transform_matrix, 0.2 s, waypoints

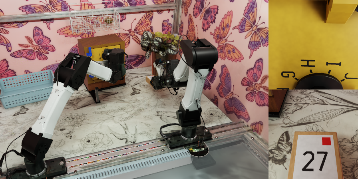R 366 -301 96, 88 15 -45, 17 -99 1, 47. L 502 -73 208, 99 13 -1, 0 2 100, 85. Camera -685 148 715, 82 -26 -51, -30 -95 0
right matrix: 0.440 0.168 0.882 0.366 0.082 -0.986 0.147 -0.301 0.894 0.008 -0.447 0.096; gripper: 0.047
left matrix: -0.126 0.003 0.992 0.502 0.992 0.018 0.126 -0.073 -0.017 1.000 -0.005 0.208; gripper: 0.085

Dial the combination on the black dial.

right matrix: 0.438 0.168 0.883 0.366 0.082 -0.986 0.147 -0.301 0.895 0.008 -0.445 0.096; gripper: 0.004
left matrix: -0.128 -0.003 0.992 0.502 0.992 0.024 0.128 -0.073 -0.025 1.000 0.000 0.211
